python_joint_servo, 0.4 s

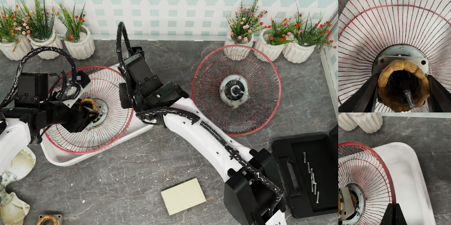R joints 39 139 126 -36 5 26, 498 79 123, 56 34 -76, 26 -94 -23, 5. L joints -4 108 72 -20 28 29, 453 205 95, 45 -49 -75, -66 -74 8, 58. Camera 72 1 867, 43 -3 -90, -2 -100 2
right.servo_j([0.679, 2.419, 2.204, -0.633, 0.079, 0.452])
right.gripper.move(0.005)
left.servo_j([-0.062, 1.877, 1.255, -0.358, 0.495, 0.506])
left.gripper.move(0.058)

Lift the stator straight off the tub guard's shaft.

right.gripper.move(0.003)
left.servo_j([-0.059, 1.853, 1.261, -0.384, 0.497, 0.509])
left.gripper.move(0.045)
